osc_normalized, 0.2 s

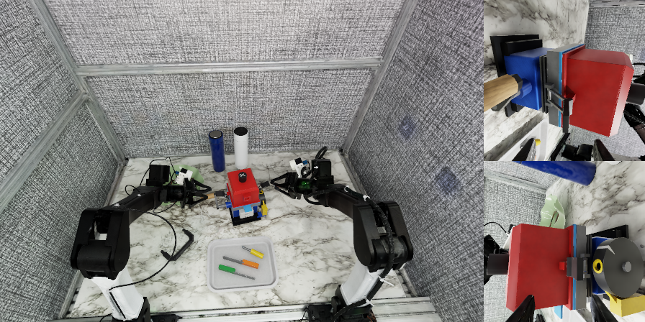R 414 -149 167, 40 84 -36, 10 -43 -90, 45. L 395 118 157, 21 -90 -37, 10 -36 93, 46. Camera -124 6 885, 68 -3 -73, -5 -100 -1

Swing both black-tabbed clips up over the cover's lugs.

[-0.004, -0.006, -0.041, 0.035, 0.035, -0.020, 0.03, 0.001, -0.003, 0.000, 0.000, 0.000, 0.000, 0.03]
